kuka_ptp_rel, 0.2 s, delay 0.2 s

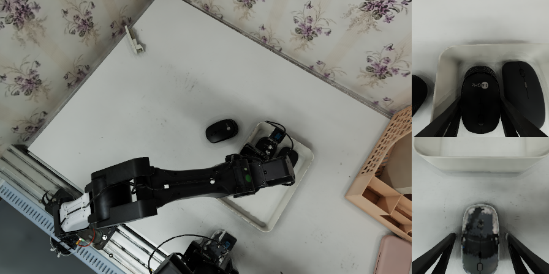R joints 77 95 45 -34 28 76, 134 -52 20, 50 1 -87, 1 -100 0, 85. L joints -45 130 93 -24 -24 -37, 426 -20 24, 60 -1 -80, -3 -100 0, 57. Camera 201 23 809, 22 15 -96, 55 -83 0

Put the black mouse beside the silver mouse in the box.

R: GRIP(48.2)
L: PTP_REL {A1 0.12, A2 -0.06, A3 0.16, A4 -0.17, A5 0.06, A6 0.12}
L: GRIP(72.4)
